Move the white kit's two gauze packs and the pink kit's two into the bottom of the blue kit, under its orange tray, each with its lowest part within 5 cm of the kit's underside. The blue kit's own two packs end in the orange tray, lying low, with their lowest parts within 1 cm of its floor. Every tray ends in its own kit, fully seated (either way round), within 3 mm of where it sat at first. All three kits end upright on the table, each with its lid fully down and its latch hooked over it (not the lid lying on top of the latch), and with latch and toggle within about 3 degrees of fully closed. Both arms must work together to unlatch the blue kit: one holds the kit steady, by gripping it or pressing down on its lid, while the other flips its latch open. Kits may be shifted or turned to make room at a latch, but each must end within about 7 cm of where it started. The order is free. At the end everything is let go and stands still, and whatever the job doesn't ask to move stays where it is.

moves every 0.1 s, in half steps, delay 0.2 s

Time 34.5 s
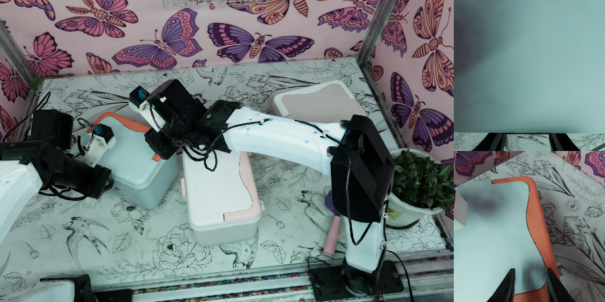C556 R456652361439567543556498583031 L427667341515592536593499464043

R504554498
R511568493495500491500
R517580490493500487500
R521580488490500483500
R523580486490500481500
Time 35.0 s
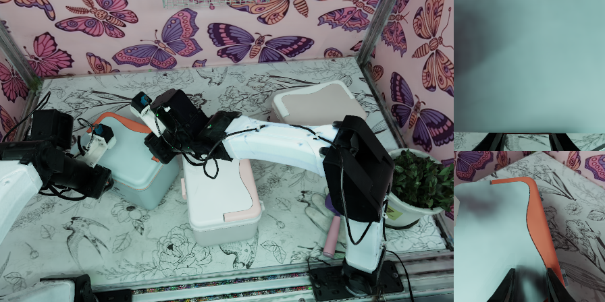C556 R454655362436562545556499583031 L427667341515592536593499464043

R528580485488500479500 L495504487485498507490
R528580485488500479500 L492508477471496513490
R530580485486500479500 L491506473456496520490
R530582483486500477500 L489506471448496523490
R530580483486500477500 L489500469443496525490
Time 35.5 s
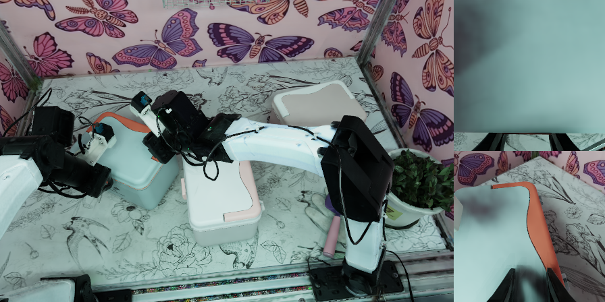C556 R453655363434559546556499583031 L427667341513594531593499464043

R532580483486500477500 L487496465441496527490
R532582481484498474500 L489494469452496522490
R532584479484498474500 L490492475462498518490
R532584479482498474500 L494492483473498513490
R530580479484498474500 L495490489477500512490
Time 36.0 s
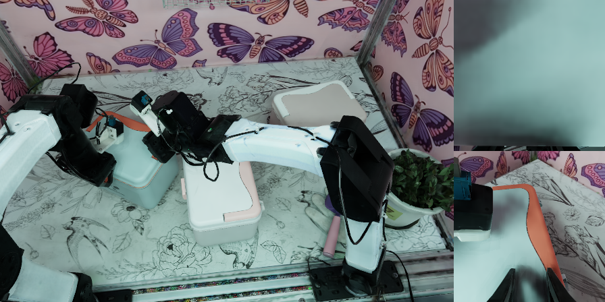C556 R453655363434558547557498582031 L426665340500600503593501464043

R530578479484498474500 L498492498481500510490
R530578479484498474500 L498500500485502509490
R530576479484498474500 L496506496487502507490
R530576479484498476500 L495512491489502505490
R530576479484498476500 L493514489489502505490
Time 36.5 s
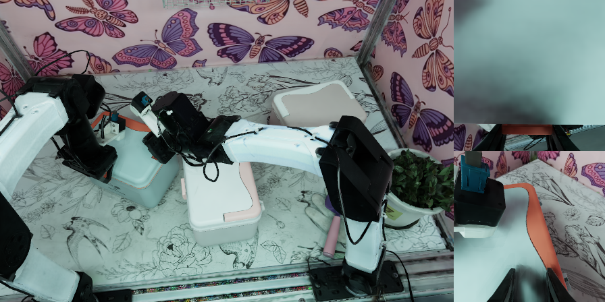C556 R453655363434558547557498582031 L426662341496600495594502465043

R530576479484498476500 L493514489489502505490
R530576479484498474500 L493514489489502505490
R530576479484498474500 L493514489489502505490
R530574479484498474500 L493514489489502505490
R530576479484498474500 L495512491492502503490
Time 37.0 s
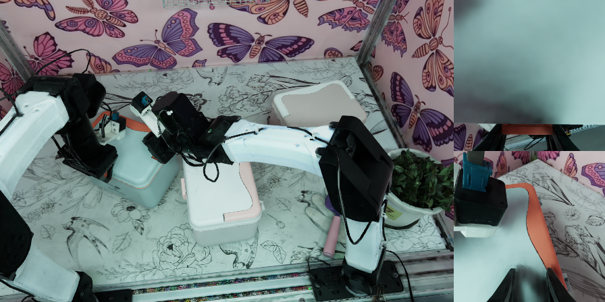C556 R453655363434558547557498582031 L426662341496600494594502465043

R530576479484498474500 L497508494
R530574479484498474500 L498504496
R530576479484498474500 L498502498
R530576479484498474500
R530576479484498474500 L503502506515504493490
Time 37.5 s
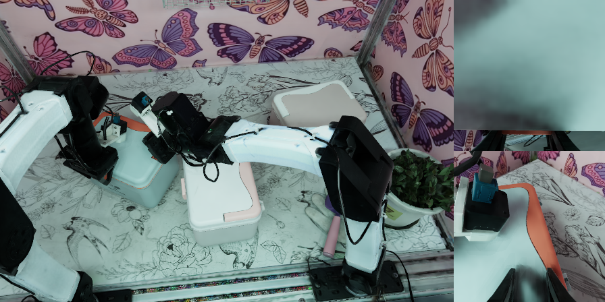C556 R453655363434558547557498582031 L426663340494599490593502465043

R530574479484498474500 L508500517529506487490
R530574479484498474500 L508494519544506480490
R530576479484498474500 L508484517555506475490
R530574479484498474500 L509480515557506473490
R530576479484498474500 L509478515557508473490
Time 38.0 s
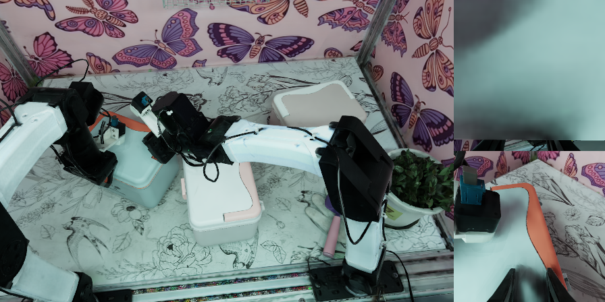C556 R453655363434558547557498582031 L426666340499600501594502465043

R530576479484498474500 L509478513557508473490
R530576479484498474500 L509478513557508473490
R530576479484498474500 L511478511557508473490
R532576479484498474500 L511478511557508475490
R532574481484498474500 L511476511557508475490
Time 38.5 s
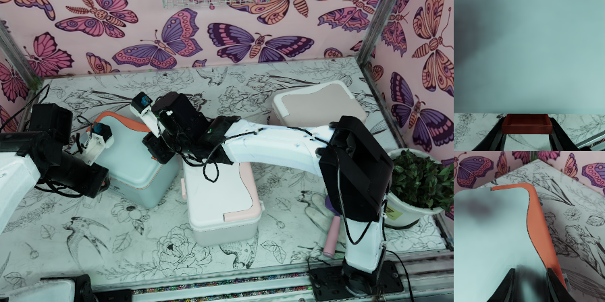C556 R452655363433558547557498582031 L425665339513593533593499464043

R532574481484498474500 L511474511557508475490
R532576479484498474500 L511478511559508475490
R532574481484498474500 L511482511559508475490
R532576481484498474500 L511486511556508477490
R532576481484498474500 L511488511556506477490
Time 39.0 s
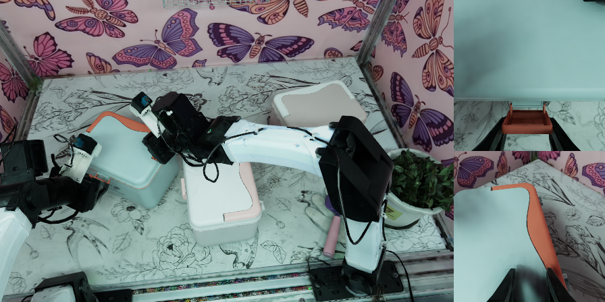C556 R452655363433558547557498582031 L425665339526575561593497464043

R532576481484498474500 L506504501546502480490
R532576481484498474500 L503520490536498481490
R532576481484498474500 L501516492521500490490
R532576481484498474500 L501510494511500495490
R534576483484500474500 L500508496
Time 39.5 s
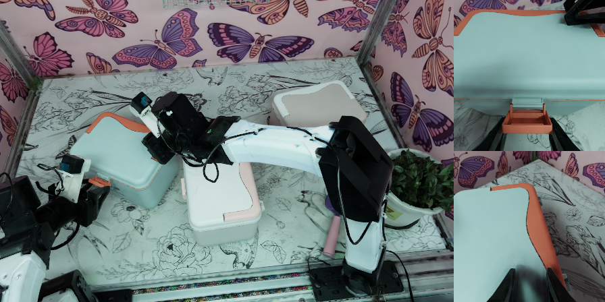C556 R452655363433558547557499582031 L425666339534548581593496463043

R534576483484500474500 L501510494
R534576483484500474500 L501510494
R534574483484498474500 L501510494
R534576483484498474500 L501510494498500502519
R534576483484498474500 L501510494496500502519
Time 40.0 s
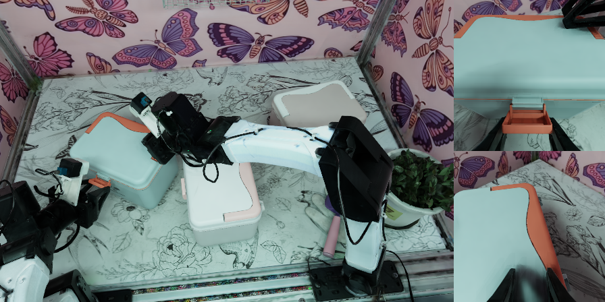C556 R452655363433558547557499582031 L425667339535545582593496463043

R534576483484500474500 L498506496498500502514
R534576483484500474500 L493482509506498505500
R534576483484500474500 L491474515512498505500
R534574483484500474500 L489472515512496505500
R534576483484498474500 L482464496497494508500
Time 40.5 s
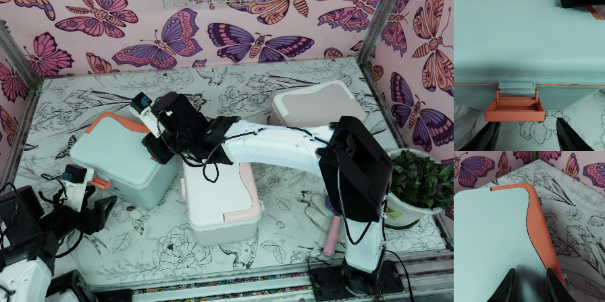C556 R452655363433558547557499582031 L427671336537549579592492462060

R534574483484498474500 L478456476481490508500
R530540485486498477500 L477448472465490513500
R524506484488498481500 L485460470452492516500
R524478476493494489470 L493484471444494517500
R519454468502490504470 L497502470442496517500
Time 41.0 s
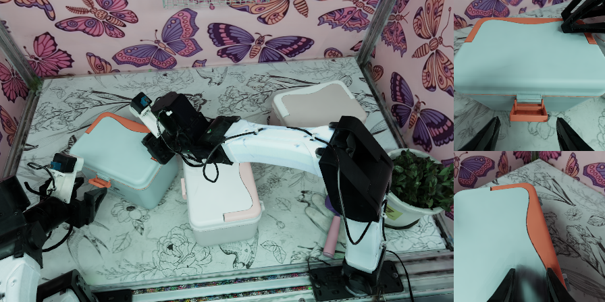C556 R452655363434559546556499583031 L424660336531553579594497465060

R517436467509490513489 L495512467448494515500
R529436449514488521500 L491506469450494517500
R530436439517484528500 L491500471454494518500
R526434434519482532500 L490494475456494516500
R517436447517484530500 L492496481465494513500
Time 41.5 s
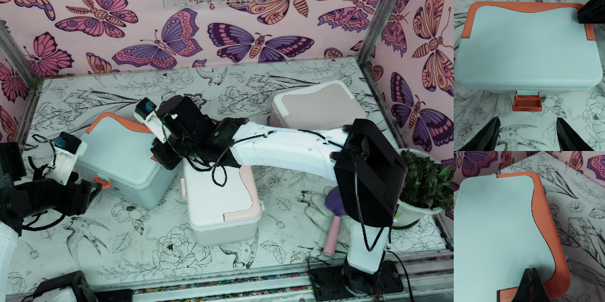C556 R458655357434561544554498584000 L424654334526574562594497465060

R508440461513486527500 L493498485473494509500
R503434472513490527500 L497498490479496508500
R500428480513492527500 L497496494483496506500
R500432480512492523500 L498494496485498507500
R500434482512492521500 L496496498487498505500
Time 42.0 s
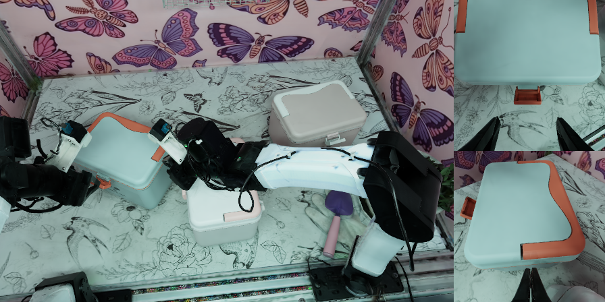C556 R464658347428556541549498587000 L424652334521584550593497464060

R502438482510492519500 L498498496487498505500
R504440482510492519500 L498498496489498505500
R504444482508492519500 L500496496489498505500
R501444486508494519500 L498498496490496503500
R497446490508494517500 L497502494492496503500
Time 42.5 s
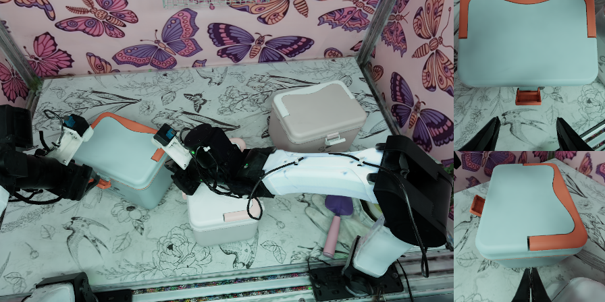C556 R465657345426554541547498588000 L424650336520586547593498463060

R495446491508494517500 L495506493492496503500
R495446491507494515500 L497506492492496501500
R497446494507496515500 L497506492492496501500
R497446494507496515500 L497506494494496501500
R497450494507496515500 L496504496494496501500
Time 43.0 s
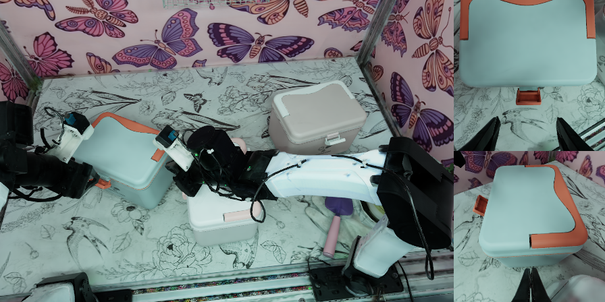C556 R466657344425552540546498589000 L424649336519587545593498463060

R496462498505496511500 L498502496
R494478499503498506500
R496494502
R498496502
R498498502
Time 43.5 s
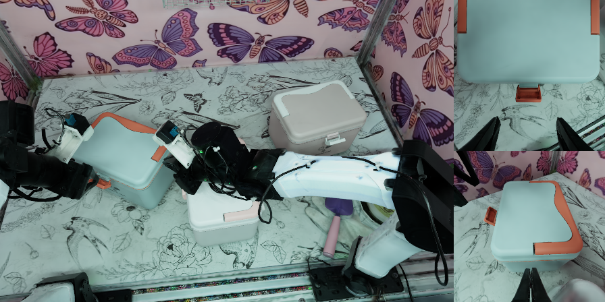C556 R465651343421547540544498590000 L424650335518588543594498465060

hold
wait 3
L498510504491498507500
L495520506479494512500
L500528516472494515500
L502532524468494517500
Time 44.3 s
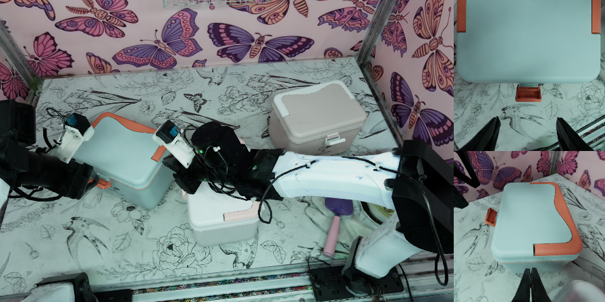C556 R465651343421546540544498590000 L424650335517590541594498465060

L503534528475496514500
L501534528483496512500
L500532522487496509500
L500520516493498505500
L499518512
